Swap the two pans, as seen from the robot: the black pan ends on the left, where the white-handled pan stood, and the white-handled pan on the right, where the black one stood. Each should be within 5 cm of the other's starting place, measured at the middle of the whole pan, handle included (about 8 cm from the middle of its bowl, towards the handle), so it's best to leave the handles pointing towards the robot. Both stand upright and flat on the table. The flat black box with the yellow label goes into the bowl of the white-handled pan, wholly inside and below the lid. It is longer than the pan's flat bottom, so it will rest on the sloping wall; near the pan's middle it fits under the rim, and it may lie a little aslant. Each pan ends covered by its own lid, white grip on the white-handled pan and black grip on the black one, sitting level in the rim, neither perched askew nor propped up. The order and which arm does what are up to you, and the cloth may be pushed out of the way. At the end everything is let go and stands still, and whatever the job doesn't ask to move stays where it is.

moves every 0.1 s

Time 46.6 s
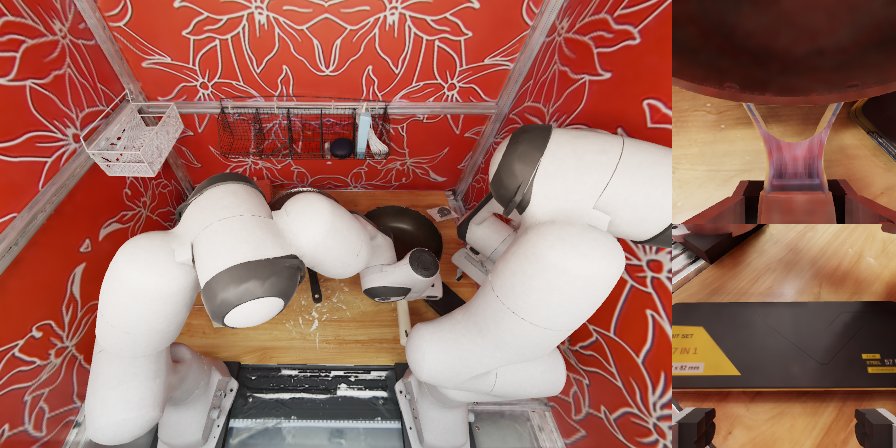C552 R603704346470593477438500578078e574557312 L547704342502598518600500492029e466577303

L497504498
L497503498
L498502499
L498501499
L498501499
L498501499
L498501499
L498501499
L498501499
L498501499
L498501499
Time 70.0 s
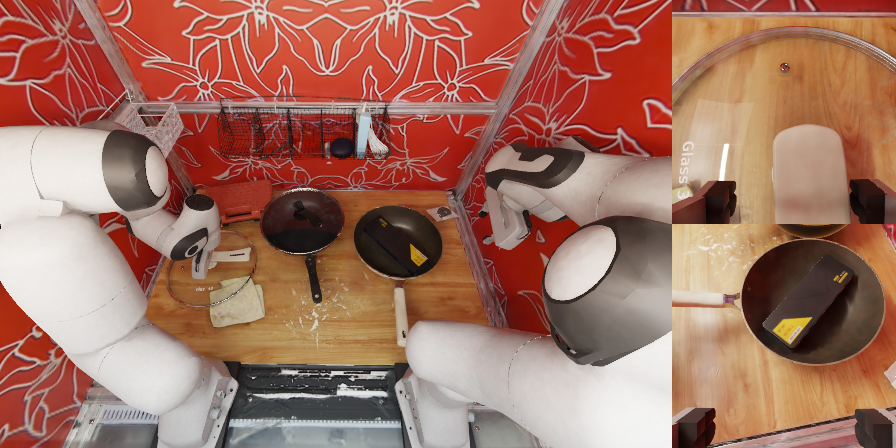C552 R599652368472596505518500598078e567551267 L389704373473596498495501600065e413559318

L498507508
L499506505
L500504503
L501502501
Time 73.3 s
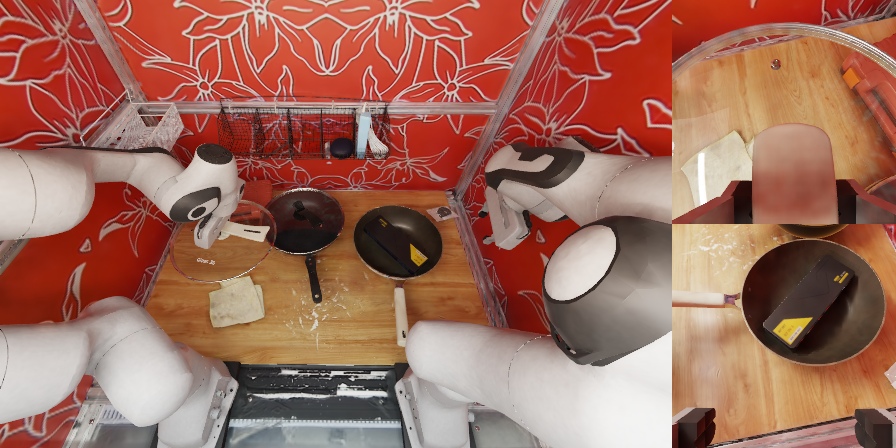C552 R599652368472596505518500598078e567551267 L418659373473596508527500596039e390552273

L576471499501532500490
L576474500500533500490
L576475503500533500490
L578475508501533500490
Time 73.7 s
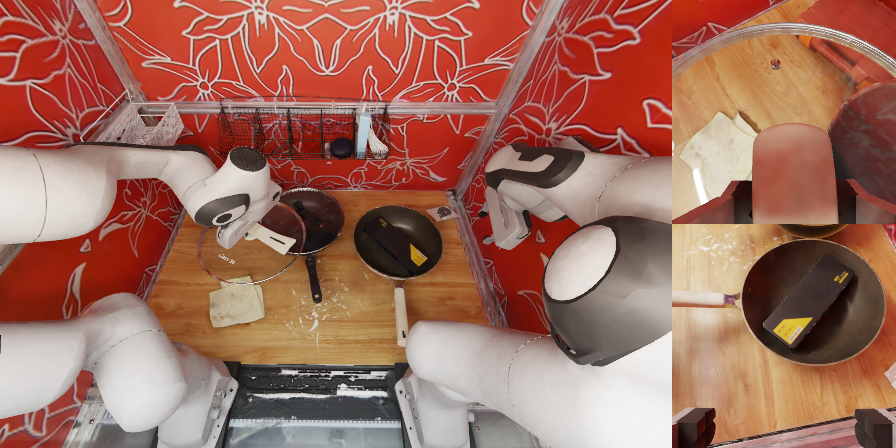C552 R599652368472596505518500598078e567551267 L437656369476596514552501585039e390552274

L580477513501532500490
L582480517501532500490
L585485521501533500490
L587489523501533501490
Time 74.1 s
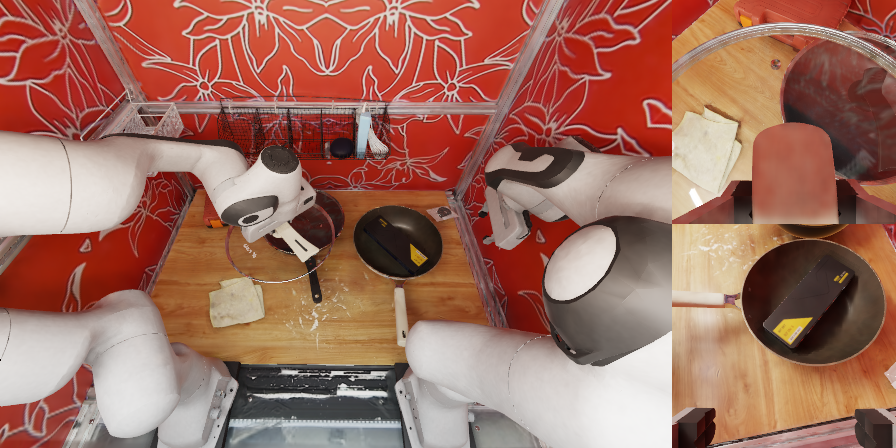C552 R599652368472596505518500598078e567551267 L462651368483596522578500562039e396551280

L588492526501533501490
L590494528502533501490
L591496530502533500490
L591498532502532500490
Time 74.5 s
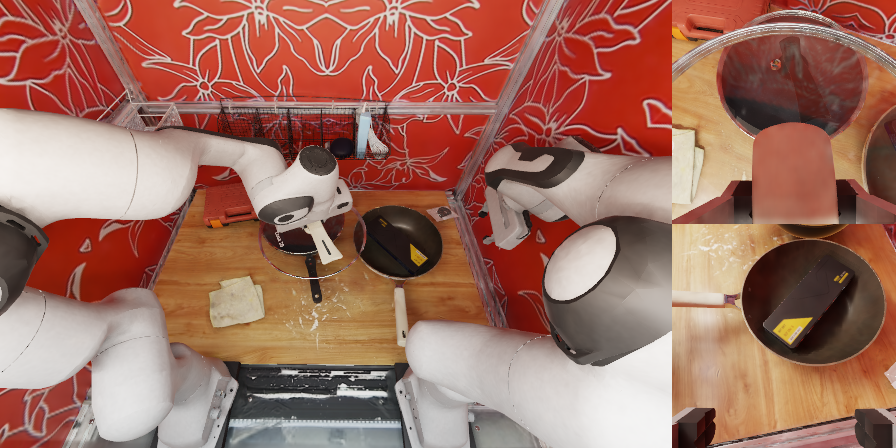C552 R599652368472596505518500598078e567551267 L484651371490596526593500536039e409550288

L591501534501532500490
L591503535501532500490
L592505537502532500490
L592507538502532500490
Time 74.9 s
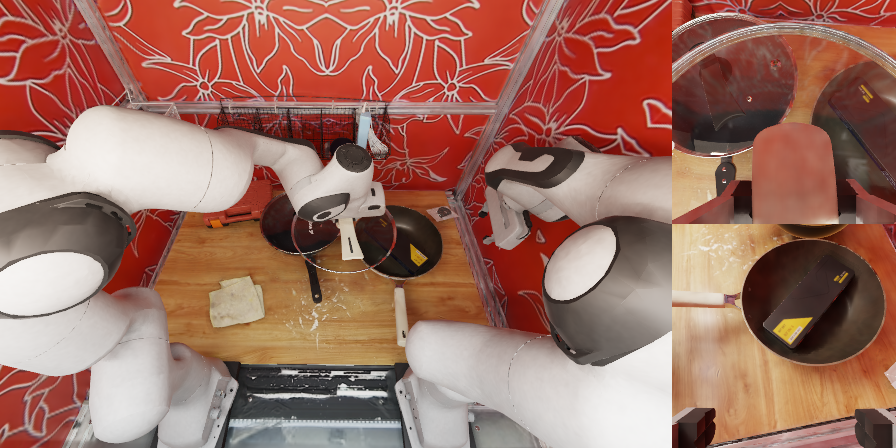C552 R599652368472596505518500598078e567551267 L507653377498596527600500507039e425553295

L593509538502532500490
L593511538502532499490
L593516538502531499490e560538542
L591520539502531498490e557544545
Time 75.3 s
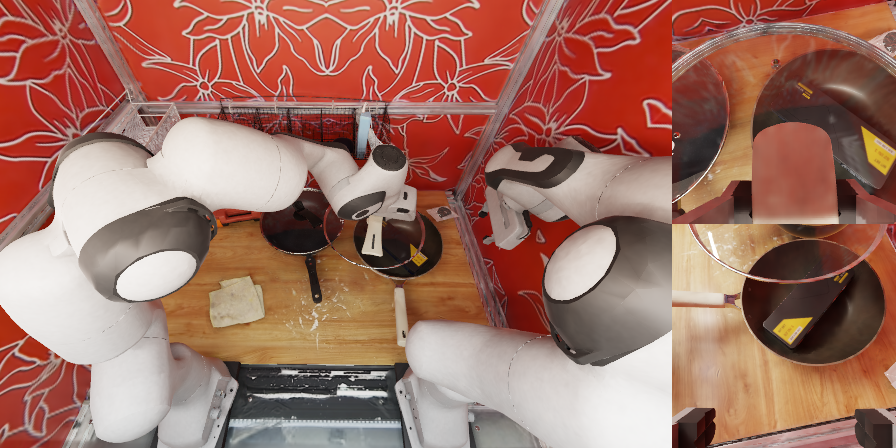C552 R599652368472596505518500598078e567551267 L530658382505596527597502477039e442560303

L582532538502528498490
L573542536501525497490
L554550530501518497490
L539553524500512497490
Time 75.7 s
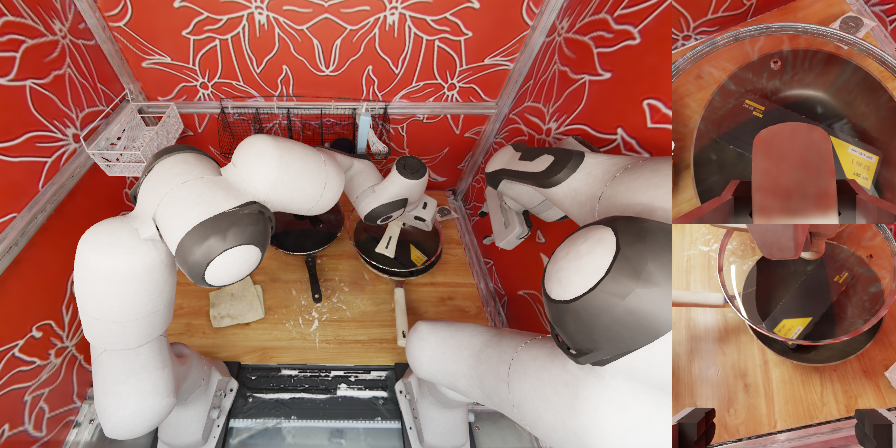C552 R599652368472596505518500598078e567551267 L545668387509596526591503458039e453570311

L527543519500508497490
L520531516501506496490
L517513515501504495490
L515500514501504495490
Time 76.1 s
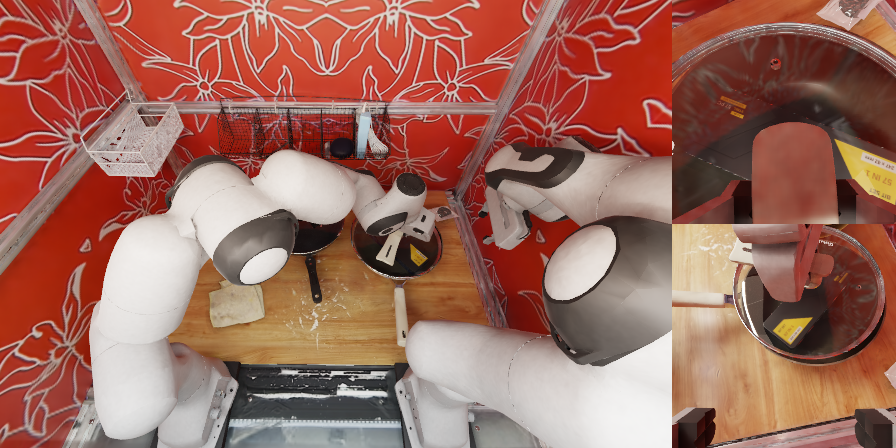C552 R599652368472596505518500598078e567551267 L549683388510596525589503454039e460578316

L513493513501503496490
L513490512501503496490
L512492511501503496490
L511493510500503496490
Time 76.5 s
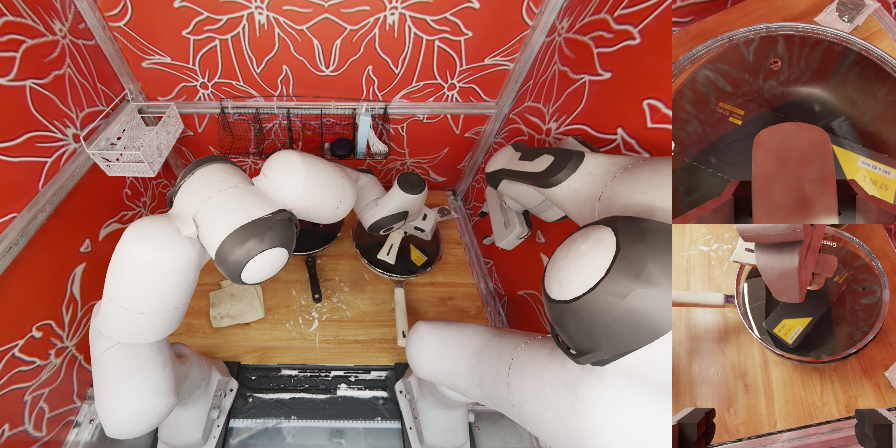C552 R599652368472596505518500598078e567551267 L550682389511596526589503454039e460578316

L509495509500503497490
L506498507500502497490
L504501504
L503503501
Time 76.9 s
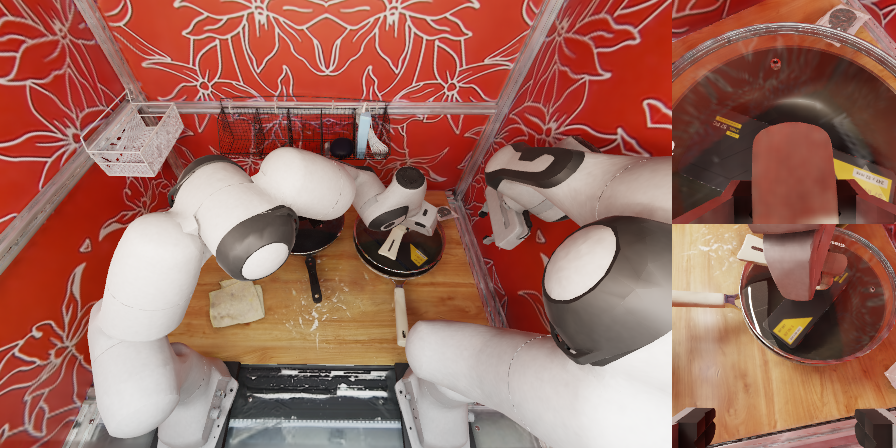C552 R599652368472596505518500598078e567551267 L551680392514596526588500452039e460579318

L502503498
L501501498
hold
L499498499
